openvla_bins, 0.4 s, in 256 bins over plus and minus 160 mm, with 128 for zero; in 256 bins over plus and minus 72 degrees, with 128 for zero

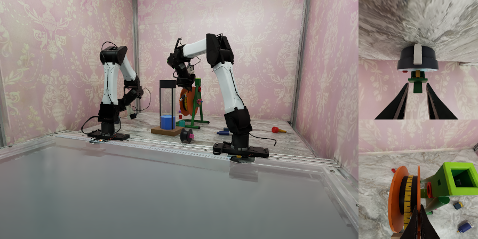R 62 -172 1195, 34 57 75, 89 5 -44, 5. L -399 -48 1304, -72 62 31, -25 18 -95, 34. Camera 273, 0 -98 -19

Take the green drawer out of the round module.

127 129 128 127 127 128 0 128 128 128 127 128 128 0
